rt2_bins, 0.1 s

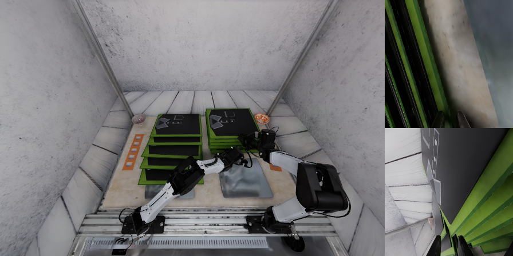R 443 -239 136, 77 46 -44, -41 -18 -90, 21. L 395 -187 15, 73 -31 -61, -56 24 -79, 11. Camera -59 61 801, 66 0 -75, 0 -100 -1

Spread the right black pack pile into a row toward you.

0 128 128 128 128 128 128 198 128 128 129 127 126 128 255
